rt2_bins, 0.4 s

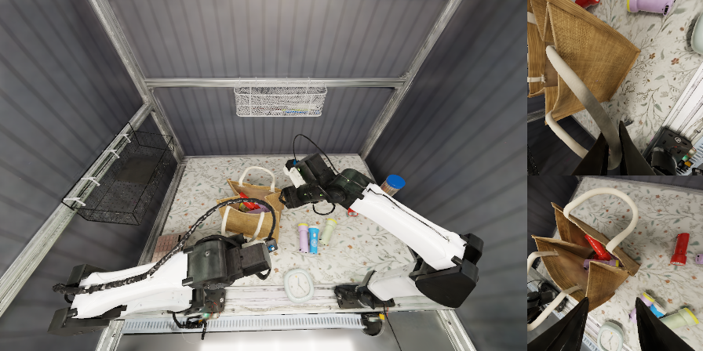R 280 -32 266, 39 44 -81, 45 -86 -25, 57. L 130 129 214, 56 -9 -82, -81 -25 -53, 10. Camera -51 61 796, 63 -1 -78, -2 -100 0

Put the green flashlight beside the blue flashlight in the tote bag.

0 122 90 101 113 158 93 93 128 128 128 128 128 128 255
